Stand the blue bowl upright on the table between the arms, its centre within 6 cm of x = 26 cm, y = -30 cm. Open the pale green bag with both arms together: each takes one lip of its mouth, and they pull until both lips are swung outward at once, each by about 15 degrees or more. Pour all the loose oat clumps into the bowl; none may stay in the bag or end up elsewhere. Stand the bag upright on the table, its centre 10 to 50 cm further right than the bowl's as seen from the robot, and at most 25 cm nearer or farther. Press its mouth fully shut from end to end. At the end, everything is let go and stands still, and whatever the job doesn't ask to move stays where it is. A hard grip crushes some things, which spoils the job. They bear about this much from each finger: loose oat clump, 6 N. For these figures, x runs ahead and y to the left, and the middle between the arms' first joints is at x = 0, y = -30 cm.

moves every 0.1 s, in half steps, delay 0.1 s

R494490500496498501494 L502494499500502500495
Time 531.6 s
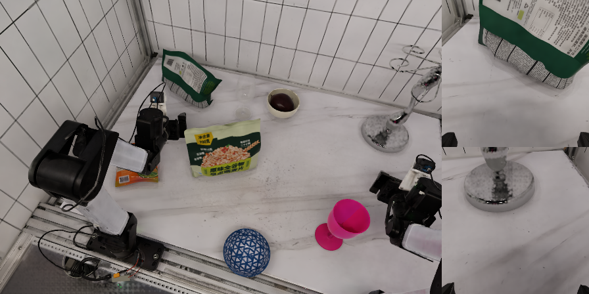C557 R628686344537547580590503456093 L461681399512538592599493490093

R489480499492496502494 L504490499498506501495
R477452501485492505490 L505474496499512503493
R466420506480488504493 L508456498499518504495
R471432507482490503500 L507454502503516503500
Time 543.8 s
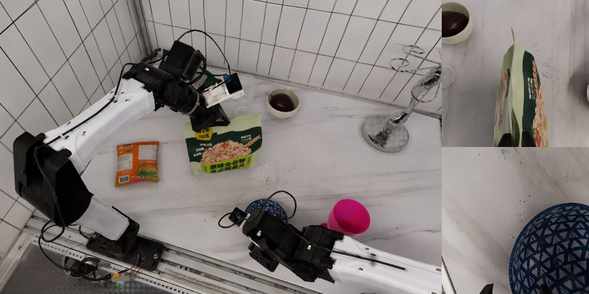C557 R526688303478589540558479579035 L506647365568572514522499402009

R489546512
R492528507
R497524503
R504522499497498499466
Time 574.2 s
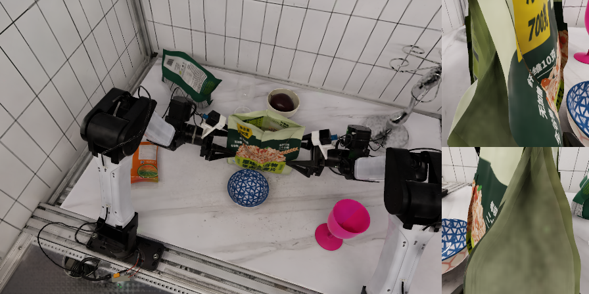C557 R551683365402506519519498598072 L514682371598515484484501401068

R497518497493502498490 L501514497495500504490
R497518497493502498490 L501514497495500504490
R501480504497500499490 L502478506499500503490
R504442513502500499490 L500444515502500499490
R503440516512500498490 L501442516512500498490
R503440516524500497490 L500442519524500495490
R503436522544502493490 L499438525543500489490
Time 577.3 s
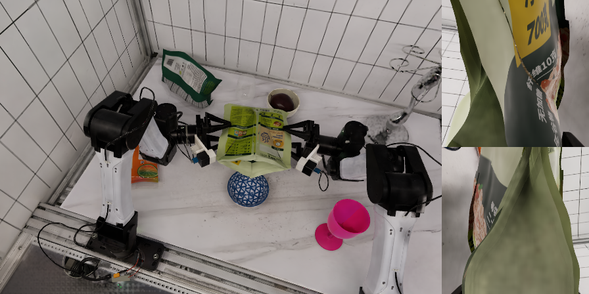C557 R547679375402499520504401513071 L509678378599505509497599487068

R500424485567494492490 L495432483564512491490
R501422483567494492490 L496430480564512491490
R500420479565494493490 L495428476562512491490
R501414477567494492490 L494424475562512491490
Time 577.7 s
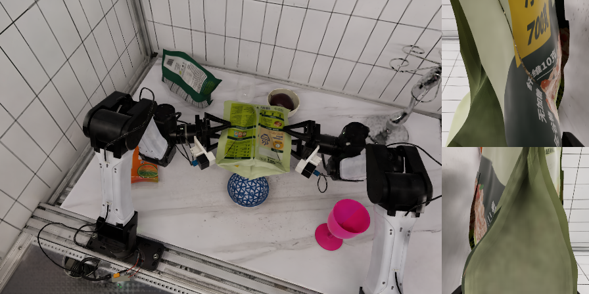C557 R546677374402498519502400498071 L509676377600502510497600502068

R501412475567494492490 L496422472564512491490
R500408473567496492490 L495420470564512491490
R502408472569496491490 L497420470564512491490
R501408470566496490490 L497422470564512491490
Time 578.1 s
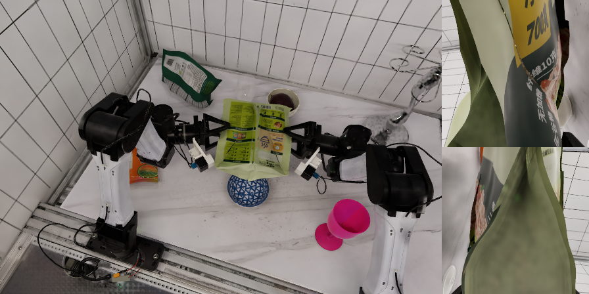C557 R546674372402497518500401485071 L508673375600501510498599516068

R503410470566496490490 L497424470564510491490
R503412470566496490490 L495426470562510491490
R503414470565496493490 L495428470562510491490
R503416470565498493490 L497430470560508490490
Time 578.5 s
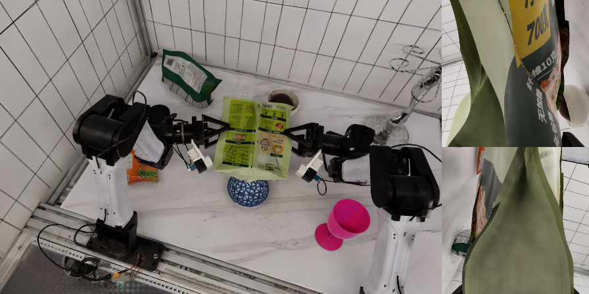C557 R545670369401497517498405470071 L507668373600498508499595530068

R503418470563498493490 L496432468560508490490
R503418468562498491490 L496432468560508490490
R501416470564498491490 L497430470560508490490
R501416470564498491490 L497432470560508492490
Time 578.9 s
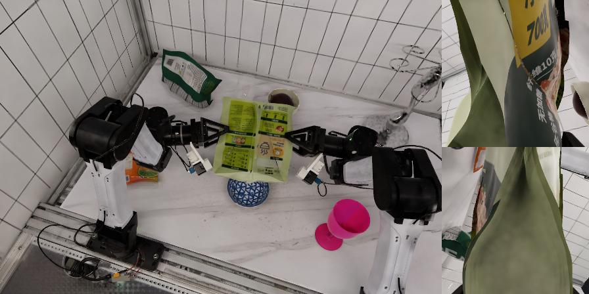C557 R545667366401496516497409458070 L507666370600496507501590543068

R501420470562498491490 L495436470558508492490
R501424470560498492490 L496440468555516494490
R502428472556498493490 L496446468548524493490
R501434477551498495490 L496450472542522495490
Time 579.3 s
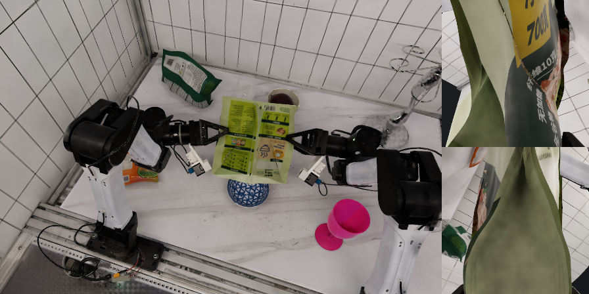C557 R545664363401497515495416446070 L507662367600494505502584555068

R502434480546498494490 L496452474538520494490
R502434485542498495490 L499452475536520495490
R502434485541498496490 L499452475534520494490
R502434485541498496490 L499452475532518494490
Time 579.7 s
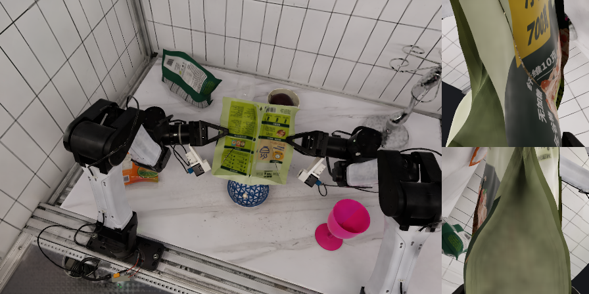C557 R545664362401497515494418443070 L507662367600494503503582558068

R502434485539498496490 L497454476532518494490
R502440487536498495490 L499458475528518496490
R500452487529498497490 L499470475520516498490
R501470491518498498490 L499488477510514499490
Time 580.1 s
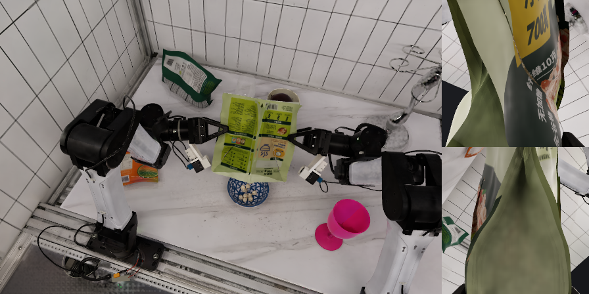C557 R545658361401496515493425434070 L507656366600492500507575566068

R501488496510498499490 L498502482503510501490
R501494497506498500490 L498506488501508502490
R502494499506500500490 L499506490
R503494501506502500490 L500504494
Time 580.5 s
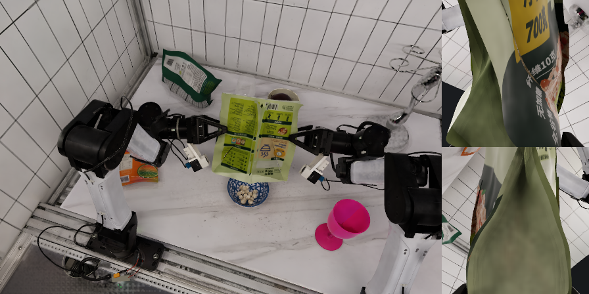C557 R545656360401497513494427432070 L506655365600492495509572569068

R501492504507502502490 L501504496
R501492504507502502490 L501504497
R501492504507502502490 L501502497
R501492504507502502490
R501492504507502502490
R501492504507502502490
R501494504507502502490
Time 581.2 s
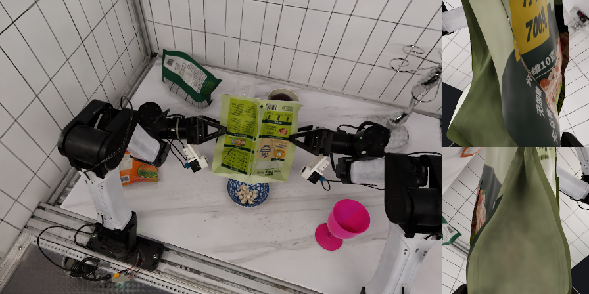C557 R545656360401497512494427432070 L506655364600492494510572568067

R503504518490502503490 L502512512485492500490
R506514532475502506490 L503522529471482501490
R507528544459504509490 L506536540457484503490
R509544550449506510490 L509548550445486505490
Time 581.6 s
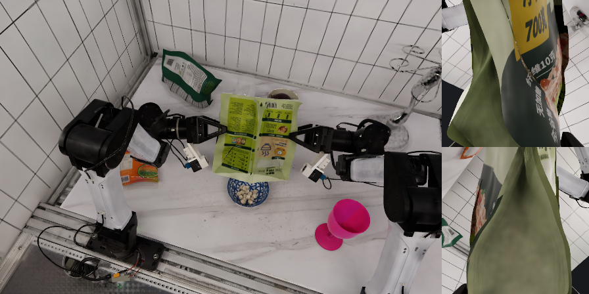C557 R545656362401498511495424435070 L506656365600491496509576565067

R515552548441510512490 L517554553438490509490
R519550548441514512490 L520552557436492509490
R526550542439516513490 L527552552434492510490
R529558539433516512490 L532558551430494511490
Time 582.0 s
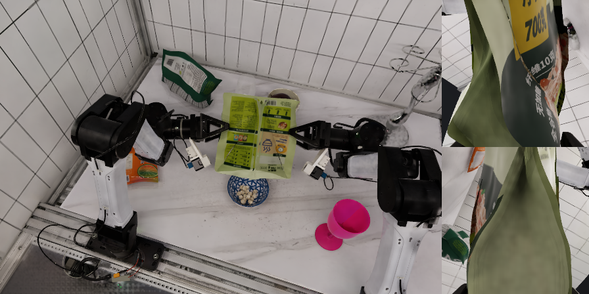C557 R547662366401498511497411454069 L508662370600493497508589546067

R533564534427518514490 L536566548423494515490
R537570531423518514490 L539570544420496519490
R540570521419518515490 L542570535416496520490
R541576512413520516490 L544574528413496523490
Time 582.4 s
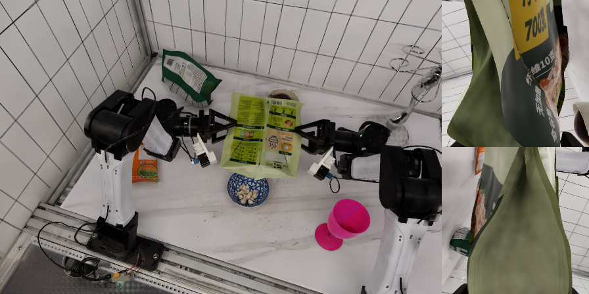C557 R552666368401498516497404473069 L514666374600494494507596527067

R542580502407520518490 L546578519405498525490
R545578497405520519490 L548576514404498528490
R548564493406520521490 L552564511404500530490
R550550491408520520490 L554550511407500531490
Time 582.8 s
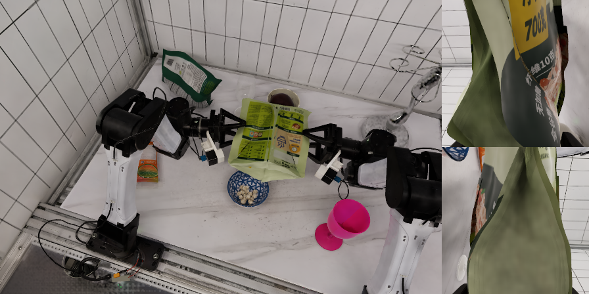C557 R559672367402499522501400501069 L520671374599498490502600499067

R550536487410520521490 L555536508409502532490
R549528483411520523490 L554530506412502534490
R548526481409518524490 L553528502411502536490
R546524479410518526490 L550526499411502538490
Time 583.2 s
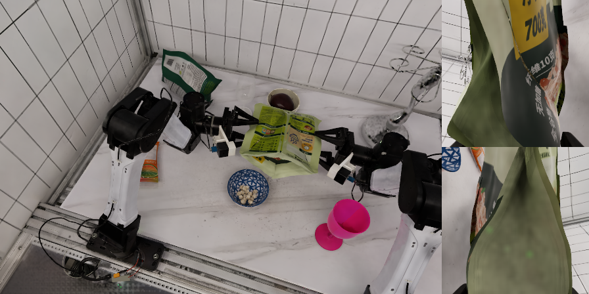C557 R567672365405500530509404528069 L529671375599501484494596472067

R543522478408516526490 L547524498412502540490
R540522475408516528490 L546524494411504542490
R537524470408516528490 L541526491411504544490
R531526465409516530490 L538530486411504544490
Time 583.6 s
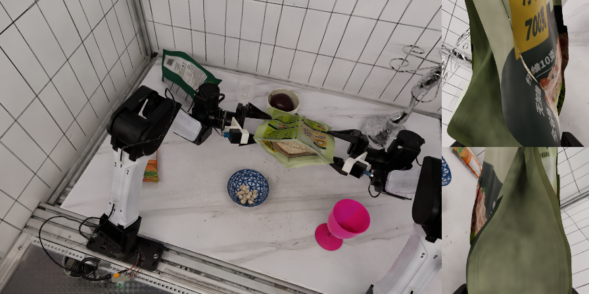C557 R574669363407500536519417552069 L537669375597504477484584448067

R525532459409514530490 L531536480412504546490
R522534456409512532490 L526540475412504548490
R517536453409512532490 L521542473414504548490
R512534452411510532490 L516540472416506547490
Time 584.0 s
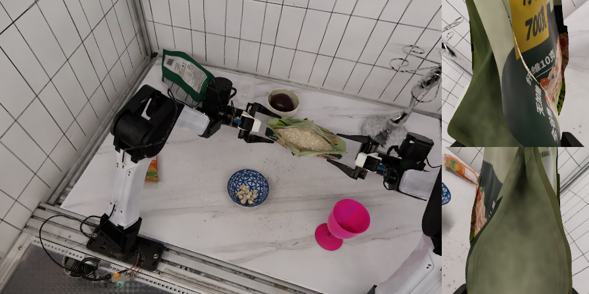C557 R579669359409501541531437571069 L543668373595508471472564428067

R504536453412508534490 L510546470416506547490
R501538449412506534490 L505550469416506547490
R495540449413504535490 L498550465416506547490
R488540449414504539490 L491550465416506547490
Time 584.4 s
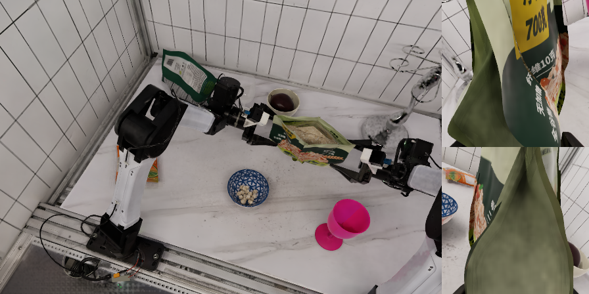C557 R581672357411506545539461584069 L545670372593511466465539415067

R486542454417502543490 L490554468416504545490
R485546459419500544490 L489558472417504544490
R487554464435500539490 L488564476432504538490
R488556468449500532490 L489566478447504531490
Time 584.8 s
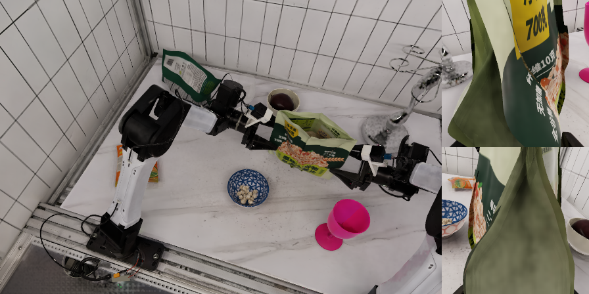C557 R581676354411510544543486589069 L545674371592513462461514409067

R488548468466500525490 L489558478463504524490
R489540470479500521490 L489552478474502518490
R488528468485500519490 L489540478481504514490
R488524468487498519490 L488534476483502514490
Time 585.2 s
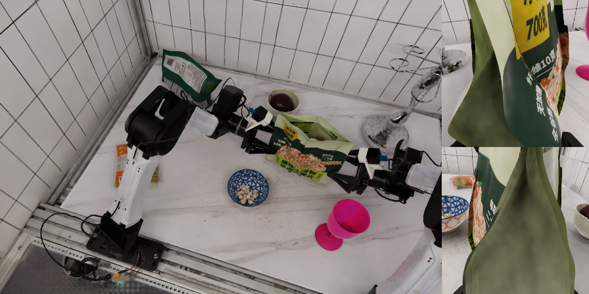C557 R581681354411511544543491590069 L545680371591513462460509409067

R488520468483498520525 L488530476480502517527
R486518467481498520525 L488528476476502518527
R486516467476498524521 L489526478474502518523
R481520458461498531500 L489532491479496521500
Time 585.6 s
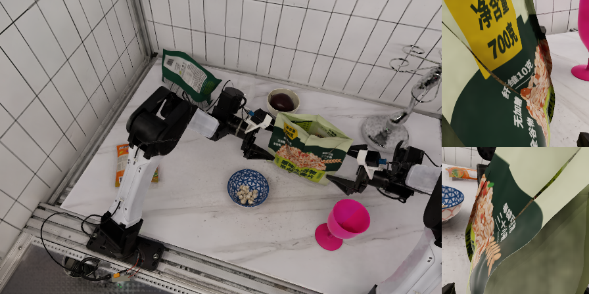C557 R582681356411511545542478588092 L545680368590511459458510410092

R479522454454500535500 L489532493481494520500
R479520454452500536500 L489534493481494520500
R480472456449500526500 L489490493483494526500
R482420462450500513500 L490444495487494531500
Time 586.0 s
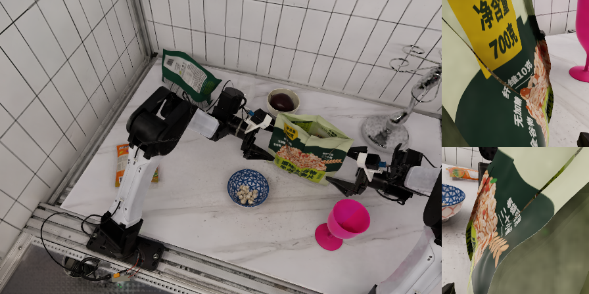C557 R582683355411509545542479588092 L545680368590511458457509410093

R471378482451500496500 L506402494493494538500
R459348496451500477500 L525376494502494541500
R442354501446502468500 L537378491507492548500
R432376504437504465500 L535402483503490556500
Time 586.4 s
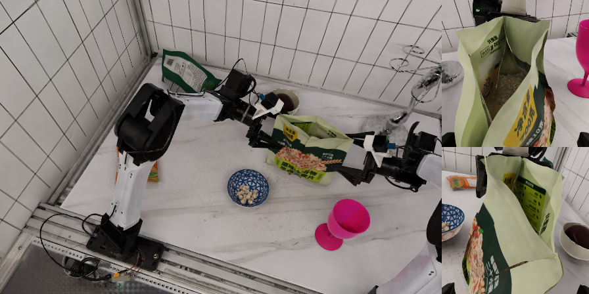C557 R580664357412517544541480589092 L550661368589520459456509411093

R452442488435508478500 L510464484493490552500
R476492470438512490500 L486514490486488544500
R490528453441512499500 L472554496483488539500
R494526454451510503500 L472554504485490532500
